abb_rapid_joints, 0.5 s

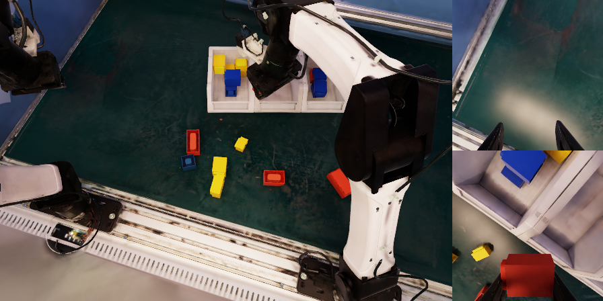R joints 36 122 109 -68 -2 -19, 361 -41 122, 9 12 -99, 81 -59 1, 42. L joints 31 67 54 -57 1 1, 215 428 151, 30 16 -94, 49 -87 1, 52. Camera -87 -78 699, 42 13 -90, 28 -96 -1
T_ROB_R: MoveAbsJ [35.7,122.1,109.4,-67.5,-2.2,-18.7], vmax, fine, tool0;
T_ROB_R: g_MoveTo 42.0;
T_ROB_L: MoveAbsJ [31.2,67.2,53.8,-56.6,1.4,1.1], vmax, fine, tool0;
T_ROB_L: g_MoveTo 52.4;

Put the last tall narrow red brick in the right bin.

T_ROB_R: MoveAbsJ [26.1,125.9,117.4,-69.5,-0.9,-10.7], vmax, fine, tool0;
T_ROB_R: g_MoveTo 0.0;
T_ROB_L: g_MoveTo 52.0;
